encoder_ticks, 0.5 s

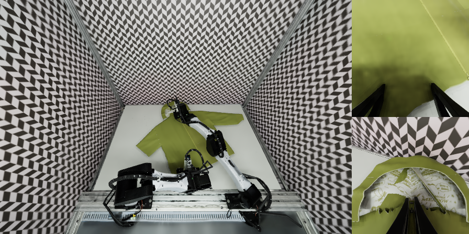R joints 31 167 152 -17 8 5, 633 66 37, 78 32 -54, 38 -92 0, 11. L joints -79 103 55 -32 -38 -79, 160 0 26, 63 -3 -78, 2 -100 6, 85. Camera -41 65 797, 63 1 -78, 0 -100 -1
2400,3943,3779,1854,2139,2101,11,1145,3223,2677,1689,1612,1149,85

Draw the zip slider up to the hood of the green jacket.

2396,3926,3774,1842,2136,2097,23,1161,3204,2746,1590,1634,1180,85
